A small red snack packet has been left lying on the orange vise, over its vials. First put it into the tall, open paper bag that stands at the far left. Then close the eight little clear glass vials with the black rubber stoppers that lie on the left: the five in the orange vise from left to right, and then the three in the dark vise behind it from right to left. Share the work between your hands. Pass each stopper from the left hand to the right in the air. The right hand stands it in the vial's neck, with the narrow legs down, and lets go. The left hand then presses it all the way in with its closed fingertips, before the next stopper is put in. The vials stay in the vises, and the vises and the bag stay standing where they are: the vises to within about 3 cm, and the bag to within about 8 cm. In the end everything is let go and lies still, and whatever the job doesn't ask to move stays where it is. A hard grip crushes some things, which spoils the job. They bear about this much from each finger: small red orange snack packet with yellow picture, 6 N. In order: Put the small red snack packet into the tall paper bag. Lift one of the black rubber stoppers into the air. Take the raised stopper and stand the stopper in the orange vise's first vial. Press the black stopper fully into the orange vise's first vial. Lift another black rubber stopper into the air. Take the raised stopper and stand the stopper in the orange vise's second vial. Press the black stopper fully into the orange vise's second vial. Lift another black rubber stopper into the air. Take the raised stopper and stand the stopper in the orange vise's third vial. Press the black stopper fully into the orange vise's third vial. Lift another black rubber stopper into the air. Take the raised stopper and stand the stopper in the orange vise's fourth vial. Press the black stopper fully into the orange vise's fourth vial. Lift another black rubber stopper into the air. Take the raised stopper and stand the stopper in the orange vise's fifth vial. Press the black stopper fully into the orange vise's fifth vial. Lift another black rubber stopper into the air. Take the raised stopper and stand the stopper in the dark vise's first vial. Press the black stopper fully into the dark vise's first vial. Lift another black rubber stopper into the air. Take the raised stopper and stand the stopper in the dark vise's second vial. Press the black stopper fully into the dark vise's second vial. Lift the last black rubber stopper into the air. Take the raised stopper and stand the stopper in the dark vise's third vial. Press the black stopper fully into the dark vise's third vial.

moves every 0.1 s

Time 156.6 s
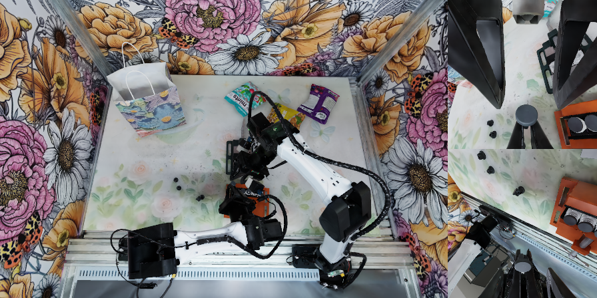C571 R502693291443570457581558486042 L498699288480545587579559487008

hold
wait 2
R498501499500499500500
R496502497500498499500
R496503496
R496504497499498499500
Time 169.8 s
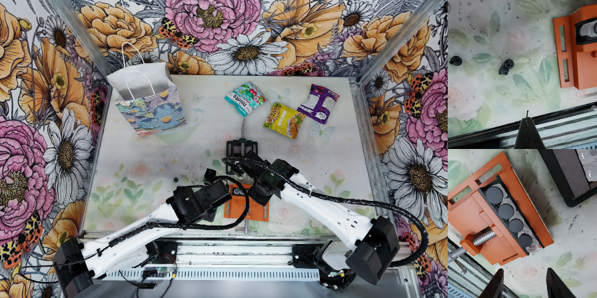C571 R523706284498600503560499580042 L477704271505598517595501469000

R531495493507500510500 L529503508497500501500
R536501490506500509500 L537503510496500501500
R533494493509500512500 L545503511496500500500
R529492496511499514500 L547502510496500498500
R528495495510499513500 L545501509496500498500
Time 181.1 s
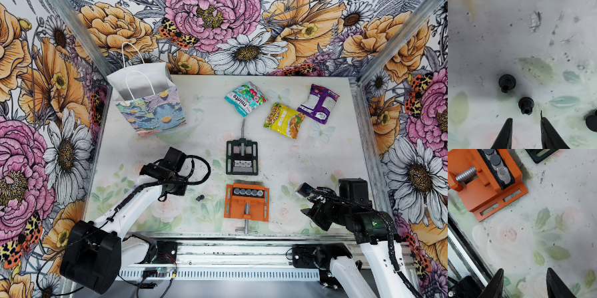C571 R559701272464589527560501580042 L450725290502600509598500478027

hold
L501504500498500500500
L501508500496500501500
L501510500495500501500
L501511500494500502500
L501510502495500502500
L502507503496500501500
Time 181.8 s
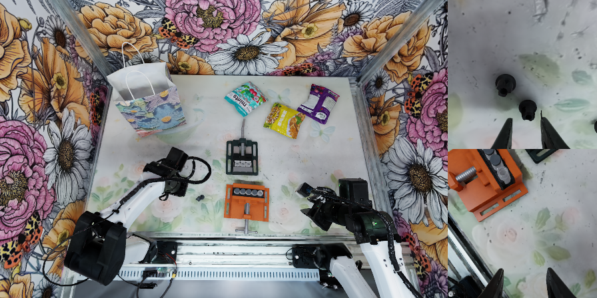C571 R559701272464589527560501580042 L449728289500600503598501478027

L503506505497500501500
L503505506497500501500
L503504505
L502502505
L502500504
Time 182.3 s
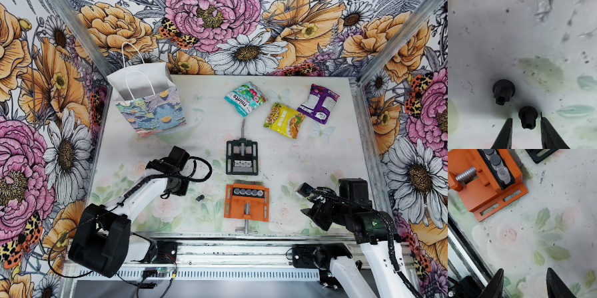C571 R559701272464589527560501580042 L449730289499600500598501478027

L502500504
L502500504
L502500504
L502500503
hold
hold
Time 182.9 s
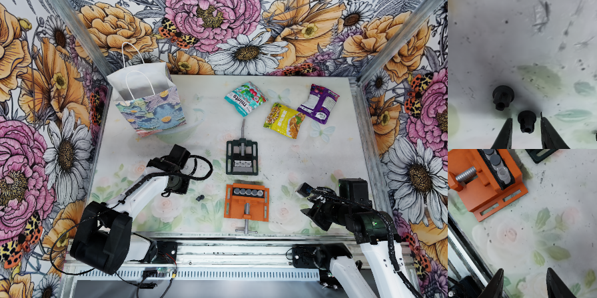C571 R559701272464589527560501580042 L450730291499600500598501478027

hold
hold
hold
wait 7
L500500500500500500480
L500500500500500500480
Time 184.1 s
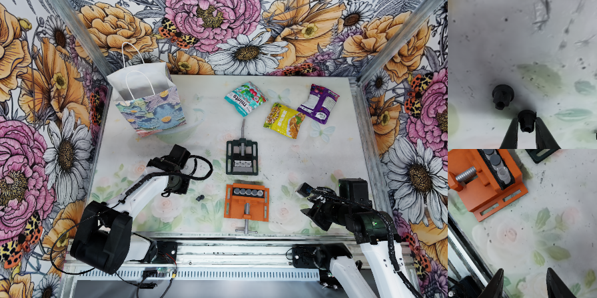C571 R559701272464589527560501580042 L450730290499600499598501478013

L500500500500501500491
hold
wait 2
L500489500
L500478500
L502468500499499492500
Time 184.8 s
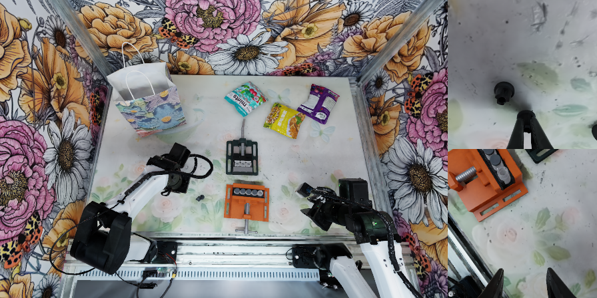C571 R559701272464589527560501580042 L450727291499600499597500478009

L502461498498497484500
R490497505501498506500 L510462496496496478500
R480494509503496513500 L519465494494497475500
R470490514505494518500 L531471493493499473500
R465488516506493522500 L536473493493498471500
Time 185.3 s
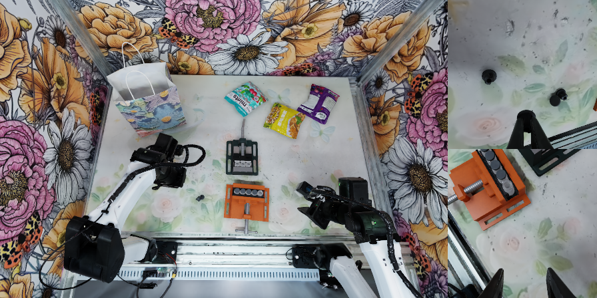C571 R556699274455585528559504581042 L455715292525597495595475483009

R462486518506492524500 L538473495493497471500
R460485518507491525500 L539473497493496470500
R459483518508491525500 L540473499493496470500
R459482517508491525500 L539473499492495470500
R459479518508491525500 L539473500492494470500
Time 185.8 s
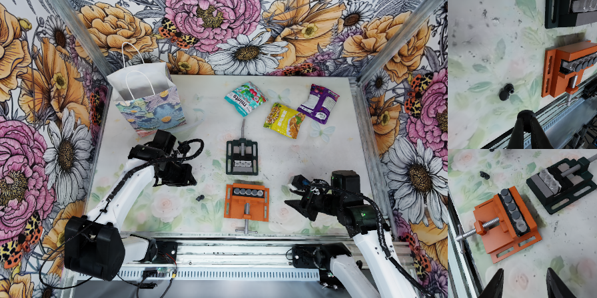C571 R543697280433569528550514585042 L468706290555583488582444490009

R460478518508491526500 L540472502493494469500
R460478518509491526500 L541471504494494469500
R461478517509491526500 L541471504494495469500
R461476518510491526500 L541473502493495469500
R461474518510491526500 L540473501493495468500
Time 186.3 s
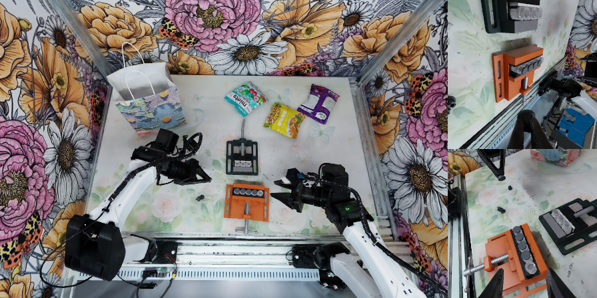C571 R531694285416547525539522589042 L482697291580559487560420502009

R462472518511491526500 L539472502493495468500
R462470518512491526500 L538467504495495468500
R463469516512491526500 L539462506497496467500
R465469513513492524500 L536459506499496468500
R473470509513493520500 L528462506501498474500
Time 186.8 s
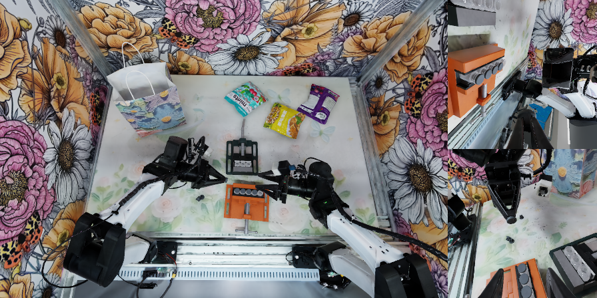C571 R518692291405524520526527593042 L495693291594531489532407518009

R477470505513494518500 L524465506503498476500
R480473502512495516500 L522469504504499478500
R481479499511495514500 L519475502504499481500
R484483498509496513500 L516479501504499483500
R487483499509497511500 L512478500505499485500
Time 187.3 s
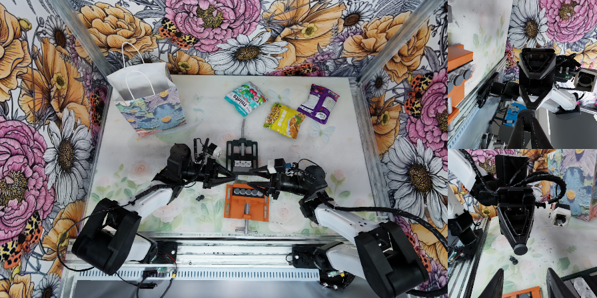C571 R511688293402508516518525595042 L503689292599512490514404523009

R491484499508498509500 L508479500506498488500
R491485499508498507500 L504482500506498491500
R490489499506497505500 L501486500506498493500
R489492499505497503500 L499490500505498495500
R490492501505497503500 L499494499504499497500
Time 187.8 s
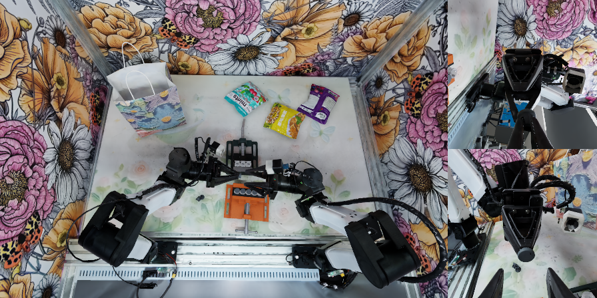C571 R509687292401503513514524596042 L505685293599505491506402521009

R492490502506498503500 L499495498504499497500
R494491502505499502500 L499496498504499498500
R495491501505499502500 L499496498504499498500
R496491501505499502500 L499496499503499498500
R496491501505499502500 L500496500503500499500
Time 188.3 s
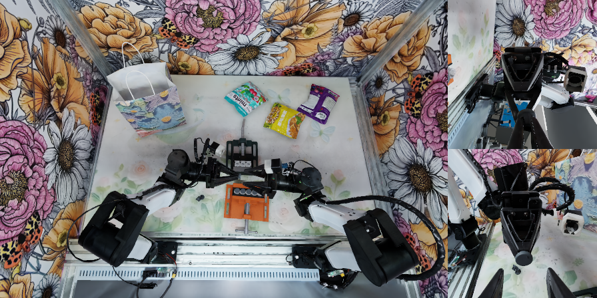C571 R508686292401502513513522597042 L505685292600503492505402519009

R497492501504500502500 L500497500
R498495500503500501500
R499498500
hold
hold
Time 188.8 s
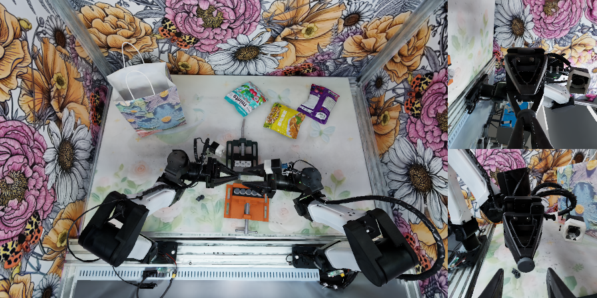C571 R507685292401501512512520597042 L505685292600503492505402518009

hold
hold
L500498500
L500497500
L500497500
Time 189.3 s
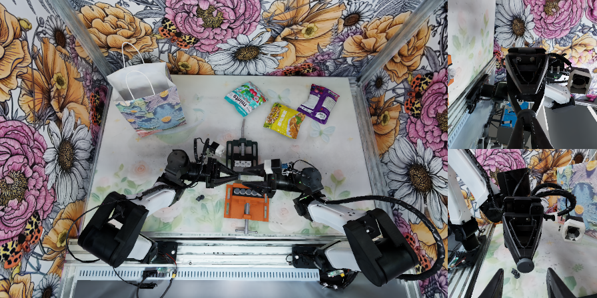C571 R507684292401500512512519597042 L504685292600503492505402518009

L500498501
hold
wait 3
R497500500500499500500
R494500501
R494501501499498500500
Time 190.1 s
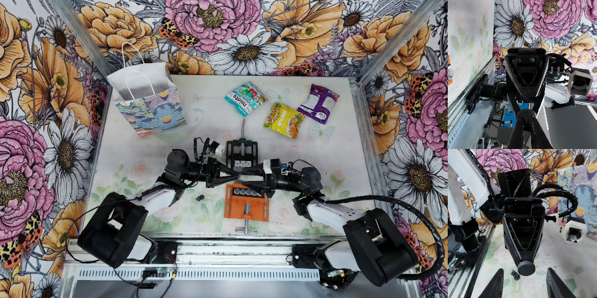C571 R506684292401500511511518598042 L505684292600503492505402518009

R494503502
R494504502499498500500
R494503501
R496503501
R498501500
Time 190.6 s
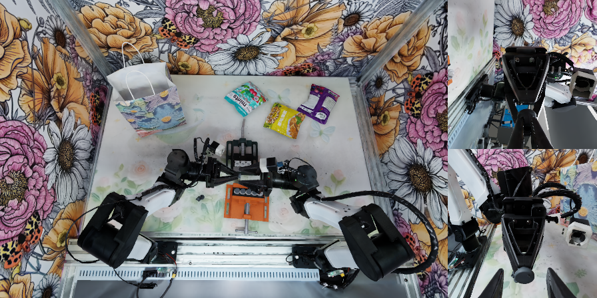C571 R504684293400500509509519598042 L505684292600503492505402518009

hold
hold
hold
hold
hold
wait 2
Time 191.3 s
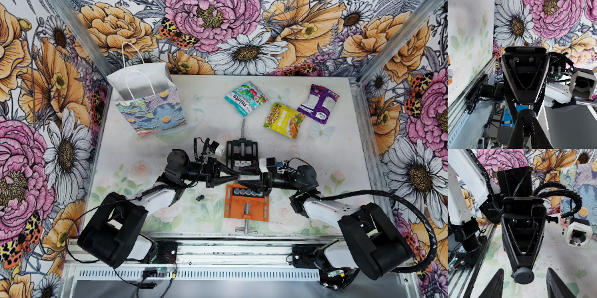C571 R504684293400500509509518598042 L505684292600503492505402518009

hold
R500500499499500500472
R500501499499500500472
R500501499499500500485
hold
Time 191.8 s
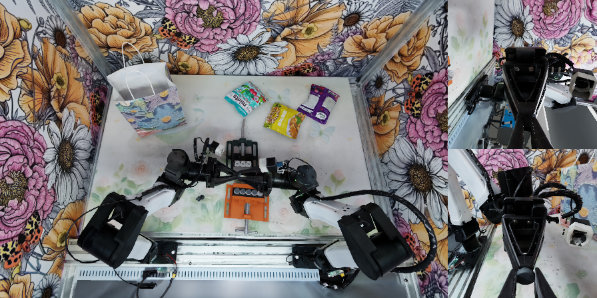C571 R504684293400500509509519598018 L505684292600503492505402518009

hold
hold
R500501500499500499507 L500500500500500500512
L500500500500500500512
L500500500500500500508
hold
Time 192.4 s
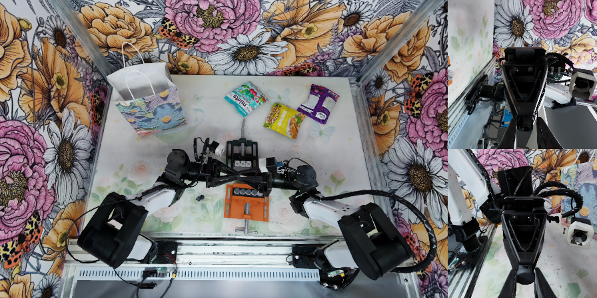C571 R504685293400500509509520598018 L505684292600503492505402518020

hold
hold
R505498500 L490500500
R509498499 L480500501
R512502497500501493500 L476501500503501507500
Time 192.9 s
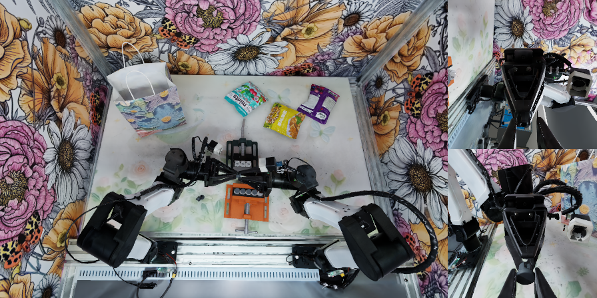C571 R504685293400501510510521597018 L502684294600504493505402517020

R514508495497502485500 L474501498506502515500
R516514493495503478500 L477501492508505522500
R516522494492504474500 L477508490507505526500
R516532495489505471500 L475524483503505531500
R518539493487506469500 L473532476502504535500
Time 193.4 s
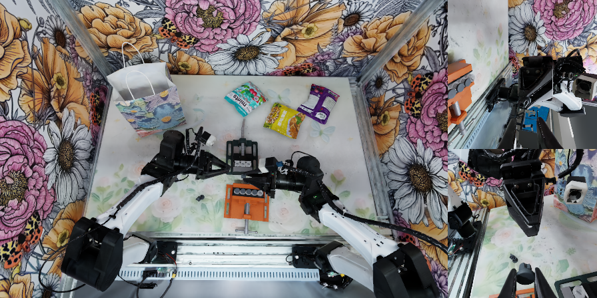C571 R508685292404524514519519596018 L497682297597523493523403504020

R519539491487506469500 L474530469504504537500
R521534490488506469500 L476527465506505537500
R520530488489505470500 L478527464506505536480
R519527488490505470500 L481528466505505534480
R520525488491505470500 L481527471505503532494
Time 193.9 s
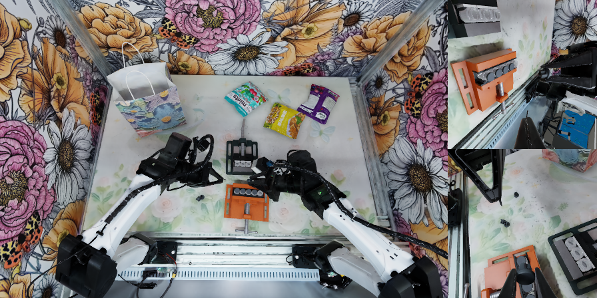C571 R514694290420558517535522591018 L492689288581559494558419492000

R521523488491505471500 L482523475507502531500
R522523489491505471500 L482519478508502530500
R522524490490505471500 L482517480509501530500
R522525490490506470500 L480516482509501530500
R522524490490506471500 L479516483509500530500
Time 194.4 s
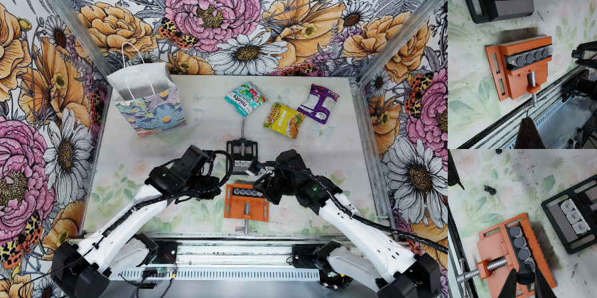C571 R519700288445582515546515587018 L490696280556583498580445478000

R522523490490506471500 L478515484509499530500
R522522491490507471500 L477515485510498531500
R520522492490508471500 L476514486510497531500
R518521492491508472500 L476514487510497530500
R515516493493506479500 L477512493507495524500
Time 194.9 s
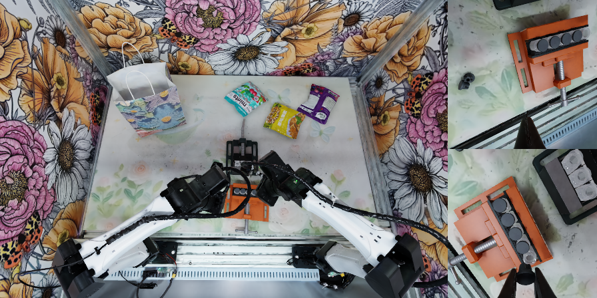C571 R523708285477597508555506583018 L488701273529595508591475468000

R514515494493506481500 L476512494506495523500
R512513495494506483500 L477510494505495521500
R509512496494505484500 L479508493505497520500
R508511495494504486500 L481507494504497517500
R507510495495503490500 L481505497503497513500
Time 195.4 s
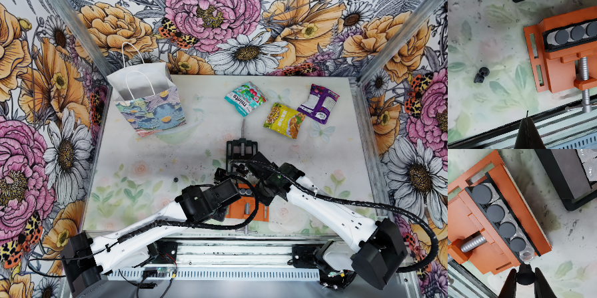C571 R525712285494600504559500581018 L486704271513598515594493467000

R506510496495503492500 L482503499502496510500
R504511497495502494500 L484501499501497508500
R503510497495501495500 L485501498500497507500
R502507497496501497500 L486501498500498507500
R502504496496501498500 L487501498499498507500
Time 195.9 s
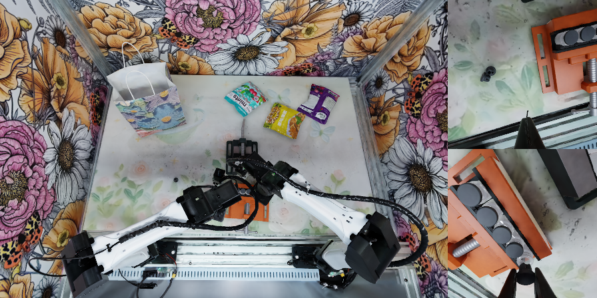C571 R526714285499600502560499580018 L484704272509598517595497469000

R502502496497501498500 L489501498499499506500
R502502496497501498500 L492501498499499504500
R502503496497501498500 L495501498
R502503496497501498500 L497501499
R502502497
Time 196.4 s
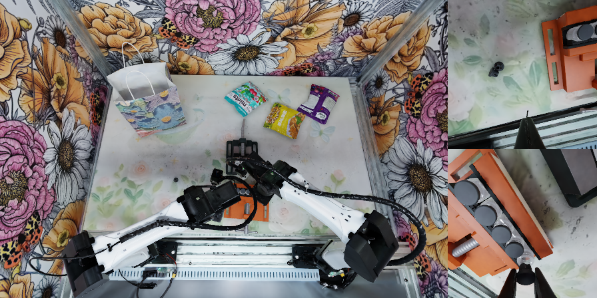C571 R526715285500600500561499579018 L482704271504599517595501470000

R501501498
hold
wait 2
R500501501
R499503502499500499500
R499503502
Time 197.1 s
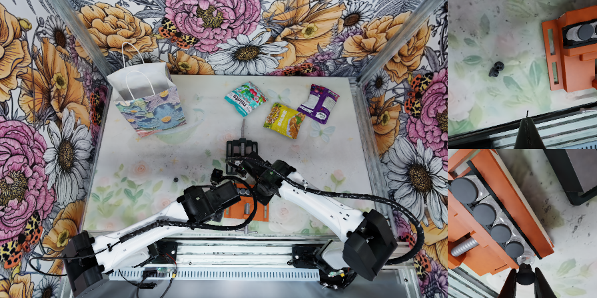C571 R526715285501600499561500579018 L482704271504599517595501470000

R500503501
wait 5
R501501500
R501502500
R501503500499500499500
R501505500
R501506500
R501506500498500499500
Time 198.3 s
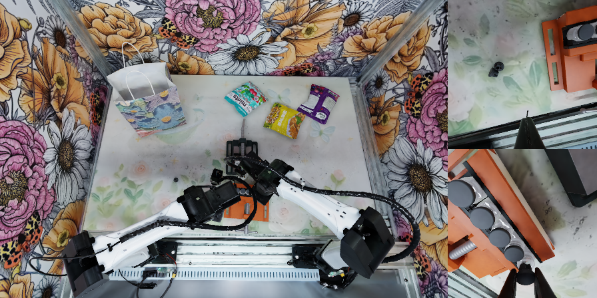C571 R526716285502600498561500579018 L482704271504599517595501470000

R501507500
R501506500
R500505500
R500504499
R500504499
R500504499
R500504499
R500503499
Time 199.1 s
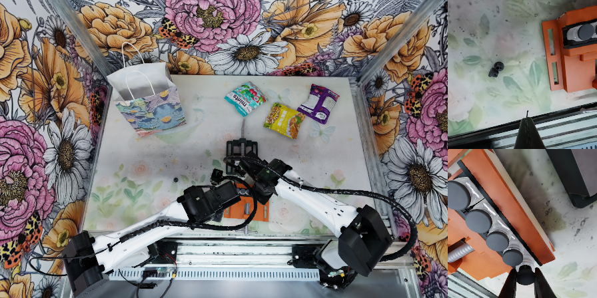C571 R526718285503600498561500579018 L482704271504599517595501470000

R500502498
R500502498
R500502498
R500501498
R500501498
R500501499
R500501498
R500501498
R500501499
R500501499499500499515
